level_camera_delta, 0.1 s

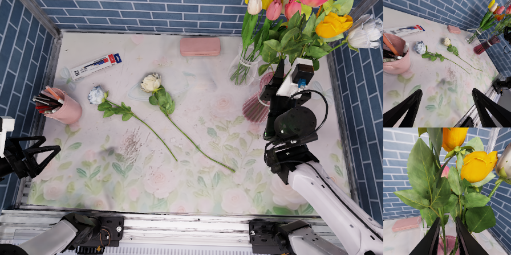R 244 459 285, 23 -5 97, 97 -6 -23, 28. L -386 552 102, 61 54 57, 79 -49 -37, 92. Camera 747, 1 96 26, 100 -1 0

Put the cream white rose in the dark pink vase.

R496509485498500501501 L500500500
